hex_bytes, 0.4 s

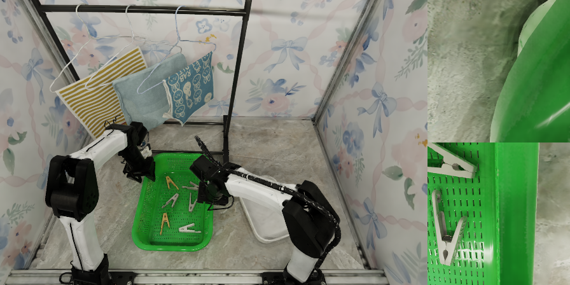R -12 792 386, -18 96 22, 98 19 -3, 51. L -256 803 474, 18 98 -11, 98 -18 -1, 50. Camera 882, 0 77 63, 100 -1 0

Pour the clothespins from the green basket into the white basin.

7F68017FF7FF7F4800FFF7F77FE7FE8108127FAFFF
